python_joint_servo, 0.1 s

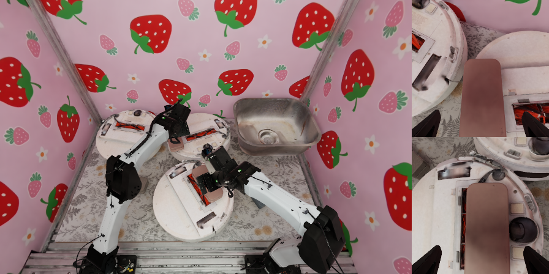R joints 42 80 66 -43 0 11, 270 -69 171, 41 36 -84, 51 -85 -12, 95. L joints -29 135 134 -58 -27 -39, 534 103 162, 62 19 -76, 30 -95 0, 95. Camera -132 -45 908, 65 -1 -76, -1 -100 1
right.servo_j([0.732, 1.403, 1.155, -0.745, 0.001, 0.197])
right.gripper.move(0.095)
left.servo_j([-0.508, 2.362, 2.336, -1.005, -0.479, -0.672])
left.gripper.move(0.095)

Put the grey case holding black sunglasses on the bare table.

left.servo_j([-0.508, 2.359, 2.318, -0.991, -0.478, -0.672])
left.gripper.move(0.096)
